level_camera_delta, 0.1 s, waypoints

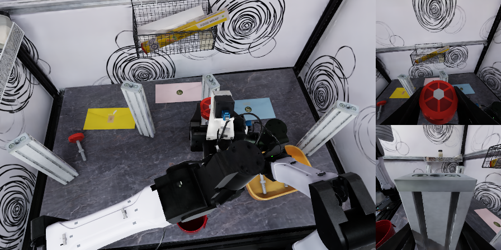R 54 629 318, -100 -2 10, 10 1 100, 61. L 47 420 283, -4 9 100, 100 4 4, 58. Camera 865, -1 87 50, 100 1 0

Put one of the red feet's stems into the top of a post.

R500497499501499500478 L511482524510489496481
